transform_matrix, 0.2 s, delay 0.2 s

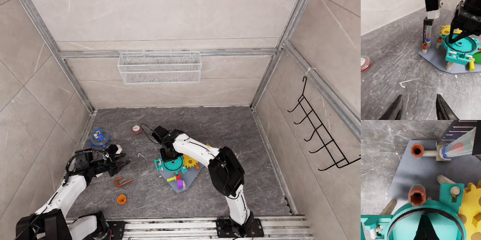R 313 -2 88, 20 6 -98, 30 -95 1, 0. L 283 220 136, 53 -73 -43, -81 -59 0, 41. Camera -104 -50 896, 64 0 -77, -2 -100 -1
right matrix: 0.932 0.298 0.205 0.313 0.293 -0.954 0.058 -0.002 0.213 0.006 -0.977 0.088; gripper: 0.000
left matrix: 0.256 -0.807 0.531 0.283 -0.348 -0.590 -0.728 0.220 0.902 0.002 -0.432 0.136; gripper: 0.041

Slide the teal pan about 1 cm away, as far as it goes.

right matrix: 0.932 0.297 0.208 0.328 0.291 -0.955 0.060 0.003 0.216 0.005 -0.976 0.090
left matrix: 0.257 -0.807 0.531 0.282 -0.348 -0.590 -0.728 0.220 0.901 0.003 -0.433 0.136; gripper: 0.040
